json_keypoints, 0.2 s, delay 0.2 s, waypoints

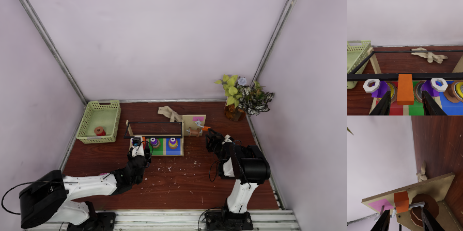R 401 -257 113, 94 32 -13, -20 19 -96, 43. L 303 91 174, 98 -1 -21, -1 -100 0, 42. Camera -112 -68 900, 63 0 -77, -1 -100 -1
{"right": {"points": [288.5, -294.8, 128.9, 407.4, -262.9, 143.5, 395.1, -250.8, 83.3]}, "left": {"points": [185.8, 92.0, 199.3, 302.6, 59.3, 173.6, 303.4, 121.8, 173.7]}}

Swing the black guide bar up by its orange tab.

{"right": {"points": [293.0, -293.4, 129.4, 412.2, -263.0, 145.2, 400.6, -250.8, 85.1]}, "left": {"points": [185.2, 91.7, 198.6, 302.2, 59.7, 173.1, 302.8, 121.8, 173.7]}}
